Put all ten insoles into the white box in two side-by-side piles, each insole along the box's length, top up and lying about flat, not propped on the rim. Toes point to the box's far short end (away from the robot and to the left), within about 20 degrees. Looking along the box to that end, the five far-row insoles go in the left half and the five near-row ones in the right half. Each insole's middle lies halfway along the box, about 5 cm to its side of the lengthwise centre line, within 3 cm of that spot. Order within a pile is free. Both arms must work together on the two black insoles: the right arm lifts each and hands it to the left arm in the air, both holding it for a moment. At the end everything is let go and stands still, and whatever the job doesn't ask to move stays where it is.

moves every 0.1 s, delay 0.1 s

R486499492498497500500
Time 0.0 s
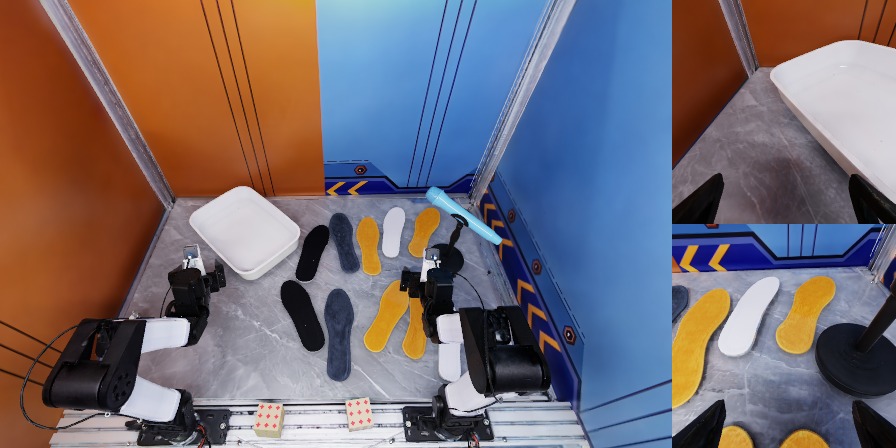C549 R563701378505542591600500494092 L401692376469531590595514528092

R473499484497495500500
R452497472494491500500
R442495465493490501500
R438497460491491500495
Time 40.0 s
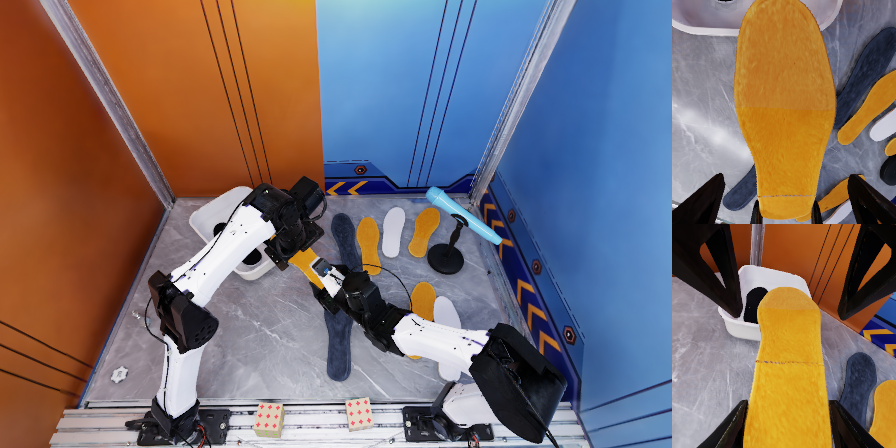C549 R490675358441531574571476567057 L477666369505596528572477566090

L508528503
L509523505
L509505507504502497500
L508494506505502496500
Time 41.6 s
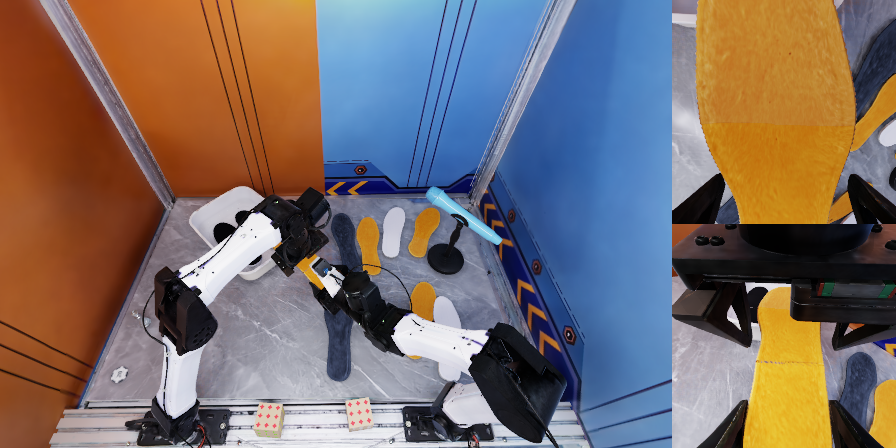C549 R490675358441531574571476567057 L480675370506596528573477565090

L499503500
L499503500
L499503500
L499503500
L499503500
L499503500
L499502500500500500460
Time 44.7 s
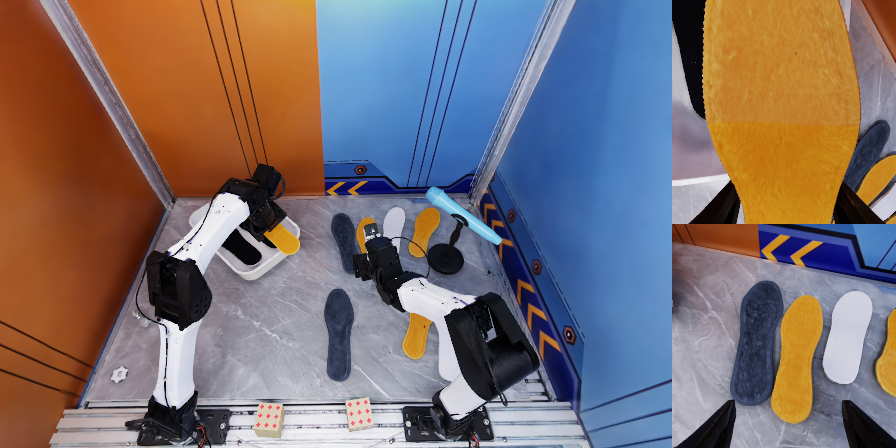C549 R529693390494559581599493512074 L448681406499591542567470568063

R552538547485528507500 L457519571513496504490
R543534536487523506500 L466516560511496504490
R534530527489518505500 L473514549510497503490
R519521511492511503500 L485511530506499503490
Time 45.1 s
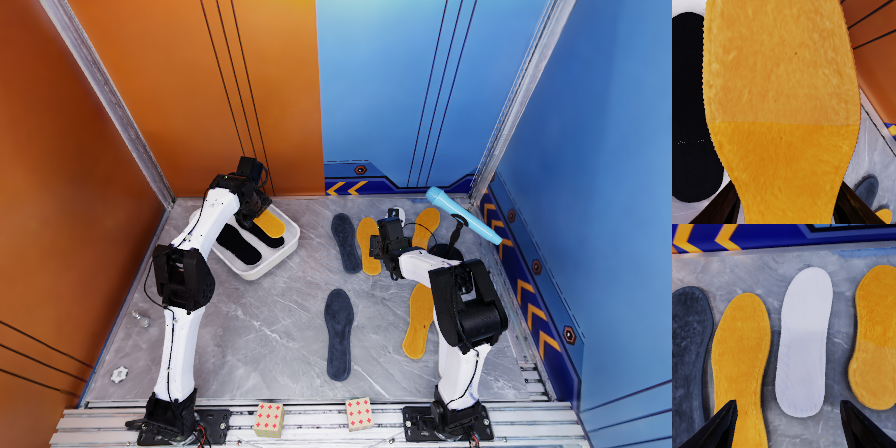C549 R544702405510567573599500487074 L436685423494586550564465568063

R508514503494506501500 L493508519504500502490
R503510498495503500500 L497507514503500501490
R502508499496503500500 L497508511
R501507500497502500500 L497511510
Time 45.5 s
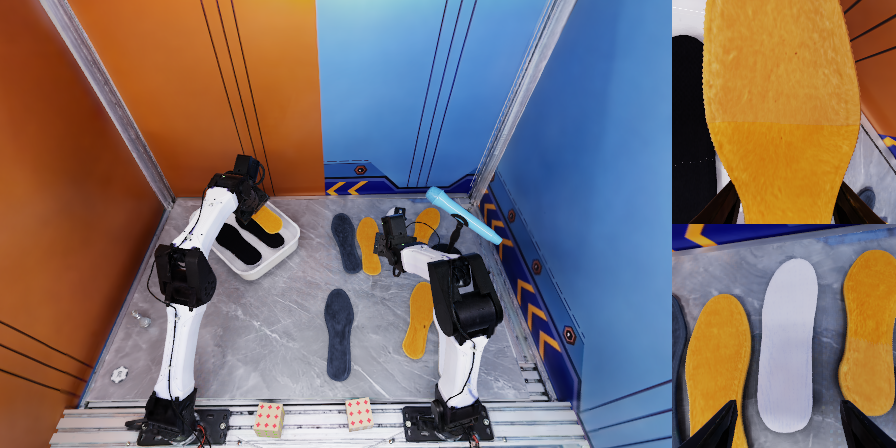C549 R546704405511569571599501484074 L435684425493585552565464567063

R501507500497502499500 L497511510
R502506500497502499500 L497510509
R502505499 L497506507
R501503499 L498501504
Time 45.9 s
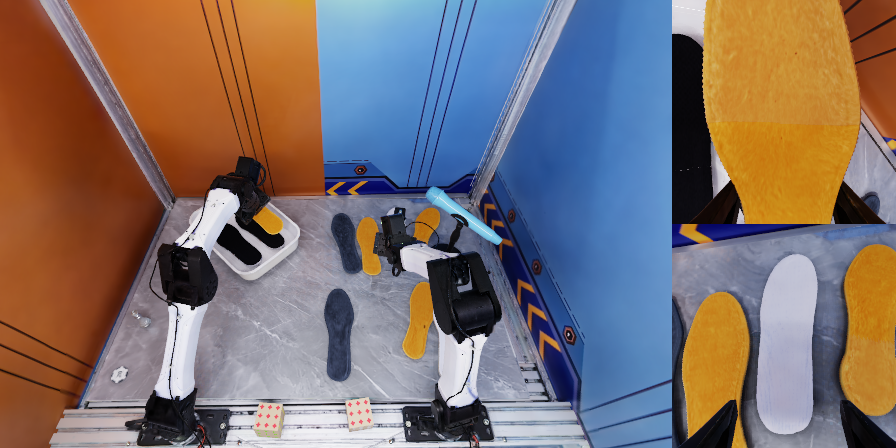C549 R546705406512570570598501482074 L434688427493585552565464567063

L499497503
L500496501
L500497500
hold
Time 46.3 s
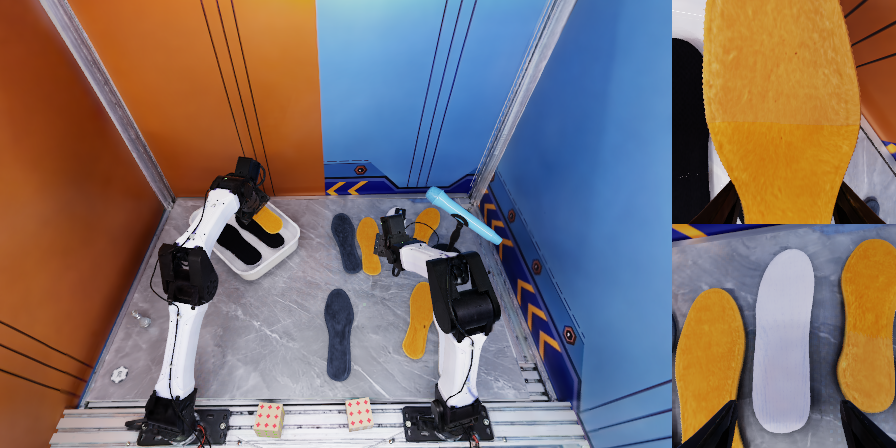C549 R547705405513571569598500481074 L434688428492584553565463567063

hold
hold
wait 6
R501508506 L500513498497500502490
R501517510500502500500 L500525498495500503490
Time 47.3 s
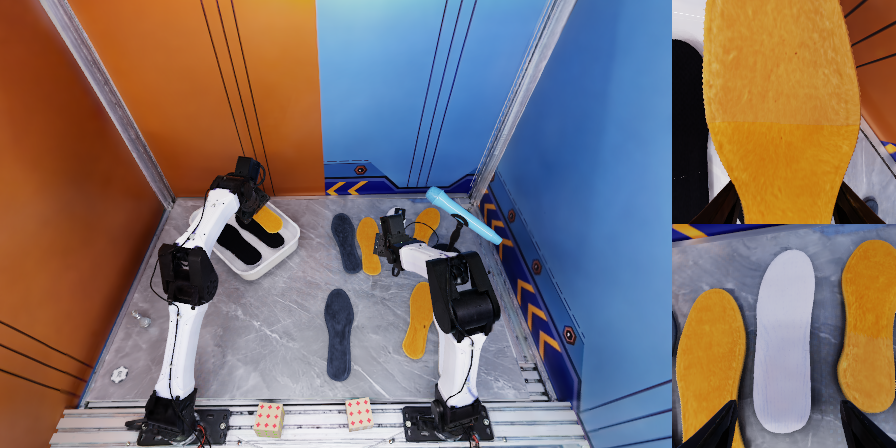C549 R546705406513571569598500481074 L434687428492584554564463567063

R502523512 L500541498492500504490
R503523512 L500555498489500505490
R503517511503502501500 L501560498489500505490
R504512512504502501500 L502556497490501505490
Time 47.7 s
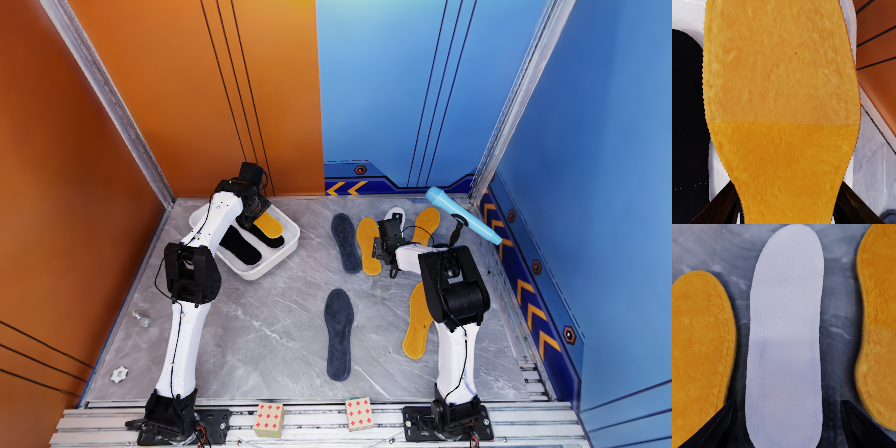C549 R546715408514573566598498481074 L433700428489588547565471570063

R504507510504502501500 L503542496493501503490
R504507506503502501500 L504532497496501502490
R504507502 L504521498
R505507499 L504517498
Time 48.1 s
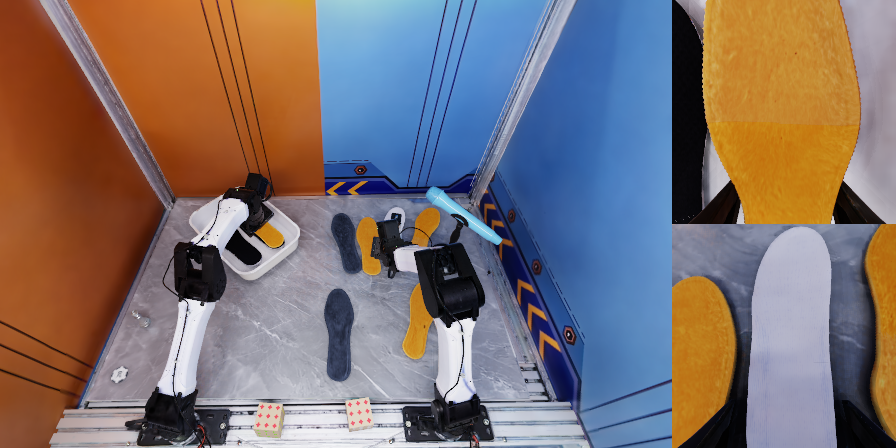C549 R545716411514571569598500480074 L433708428487589543566475571063

R505507498 L503514497
R505507497 L503513497
R505507497 L503513497
R506507497 L503514496
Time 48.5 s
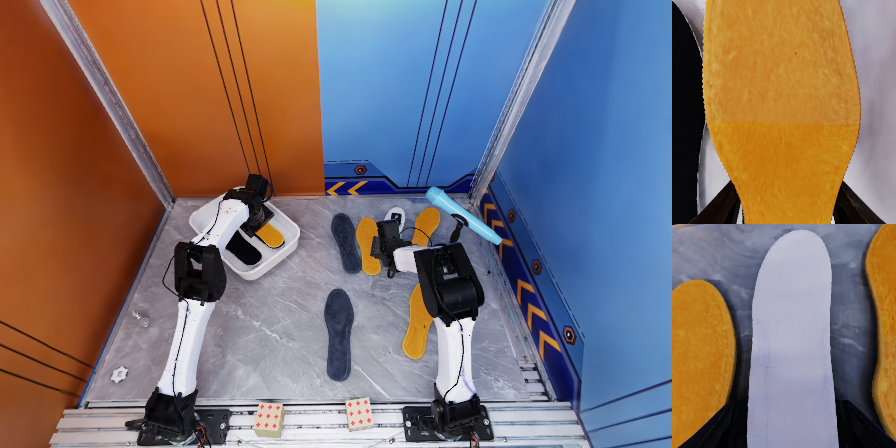C549 R545716411514570570598501480074 L433709428487589543566475571063

R504507497 L502513496
R504507496 L502511496
R504507495 L503507498
R503506495 L503503499
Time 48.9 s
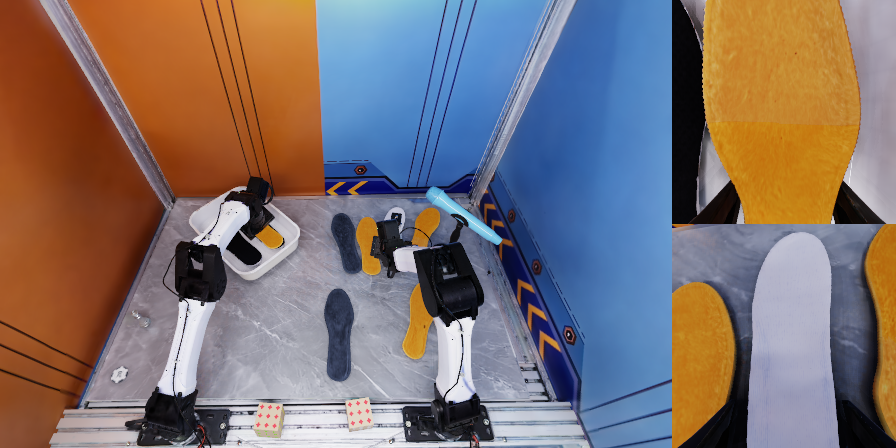C549 R545716411514569571598501479074 L433712427486590542566477571063

R503506495 L502501500
R503506495
R502506495
R502506495
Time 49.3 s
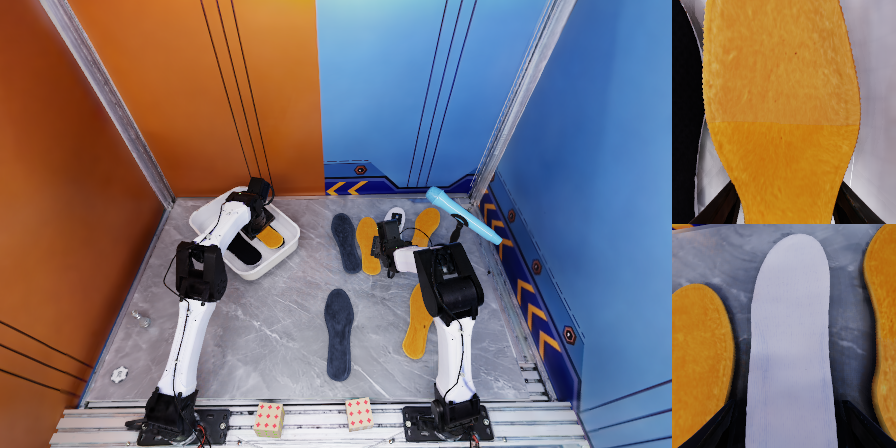C549 R546716412514569571598501479074 L433712427486590542566477571063

R502506495497500499500
R502506495497500499464 L501501500500500500514
R502506495497500499463 L501501500500500500510
R499506495497499500480 L501500500500500500508
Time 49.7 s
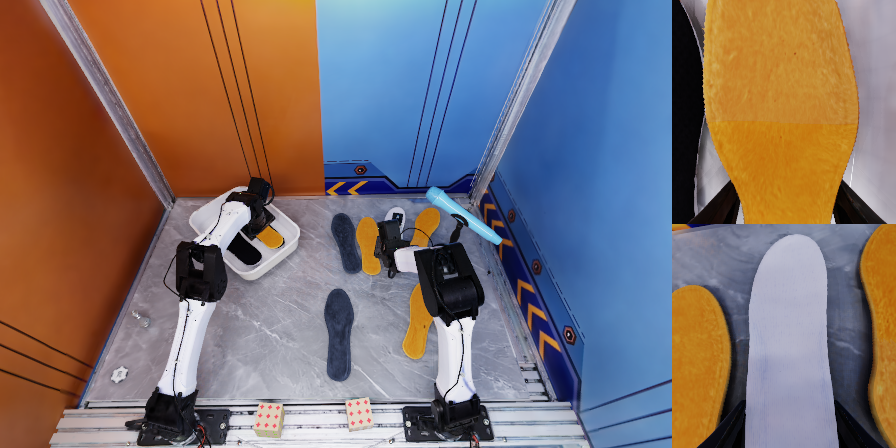C549 R547716412515569571598501478055 L433713427486590541566478571073

R499506495497499500483 L500497500
R499506495497499500483 L499497501
R499505495497499500483 L499497501
R499487496504499498490 L502483494
R498470496509499497490 L504469487
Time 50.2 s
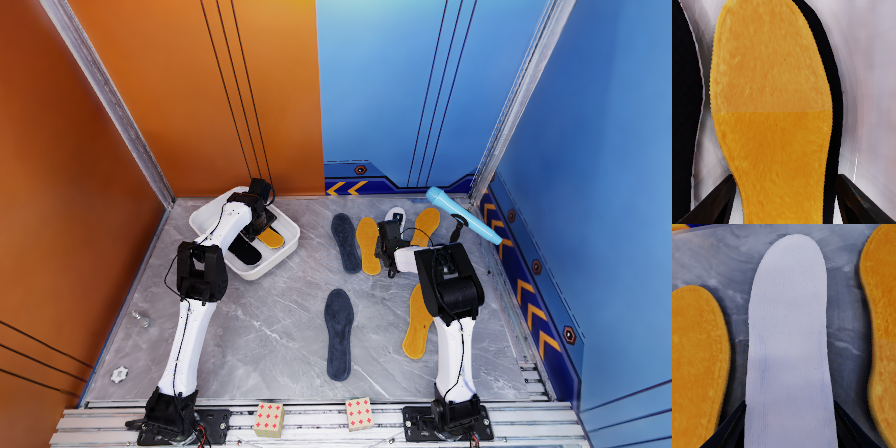C549 R547716411515569571598501479055 L433713427486590541567478571073

R489449489514495495490 L508450476
R479428487519491494490 L513431466500500499500
R460415481521482493490 L521418457501501497505
R445401482524476495490 L526415451501501495505
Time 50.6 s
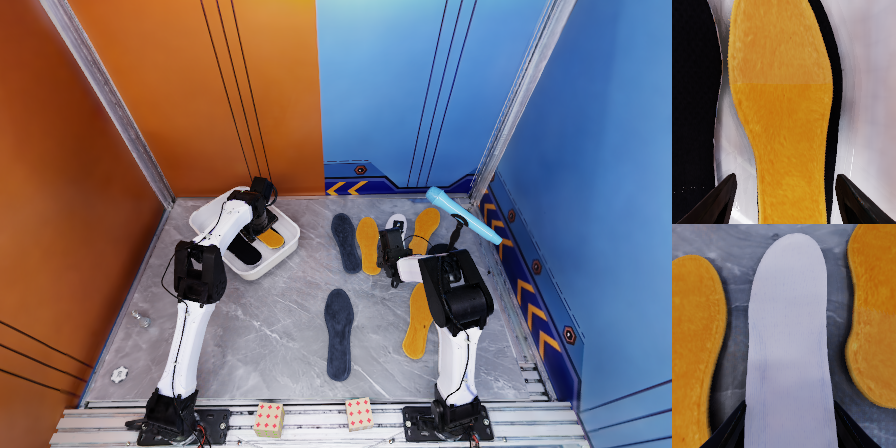C549 R545713399514569571599495486055 L438702420487591540568479570074

R437397481525473496490 L531427440497502494507
R434402477524471498490 L536440435494502492505
R431414470521469498490 L538450430491503492513
R430424464518468498490 L538453428490503491511
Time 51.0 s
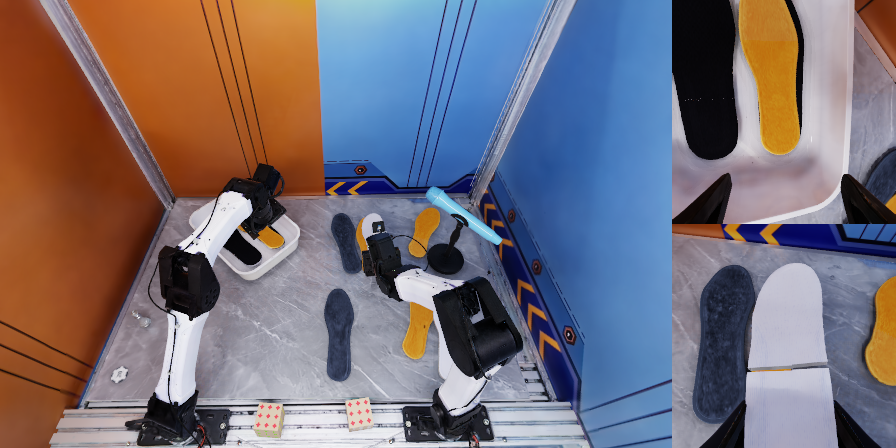C549 R529696388497561579599491511055 L448684407493591540570477567083

R427433459517467498490 L537452427491502491506
R426438456517467499490 L537450426491501491500
R427445454517467500490 L538455426492500493500
R428449454517467502490 L540460427494500494500
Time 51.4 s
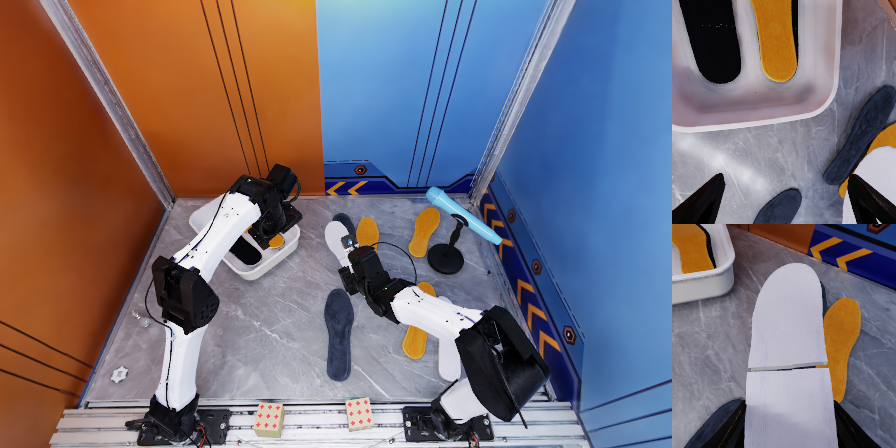C549 R509687371474559576589483543055 L463673388501595532573477564090

R438451463516472504490 L532469438496498495500
R447451472515477506490 L523474449497497495500
R464451488514486508490 L507481468498495497500
R476451499514492510490 L495486481498494498500
